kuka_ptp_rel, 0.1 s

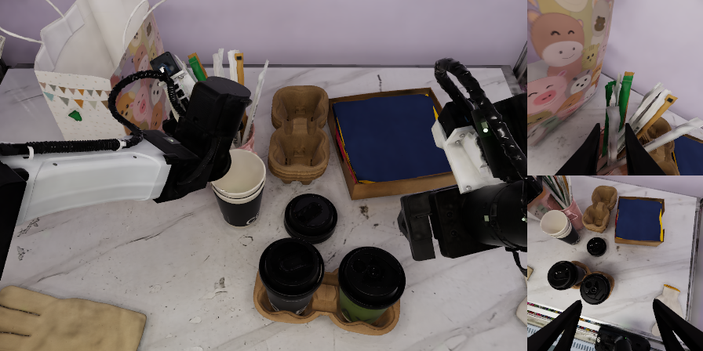R joints 22 53 66 -69 4 6, 206 -228 249, 55 15 -82, 26 -96 0, 93. L joints -39 109 70 6 -47 -46, 459 83 173, 91 19 -37, 32 -88 35, 27. Camera -104 -30 722, 61 2 -79, 2 -100 -1

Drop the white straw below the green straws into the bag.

R: GRIP(93.1)
L: PTP_REL {A1 0.01, A2 -0.13, A3 -0.20, A4 0.17, A5 0.09, A6 0.11}
L: GRIP(26.9)
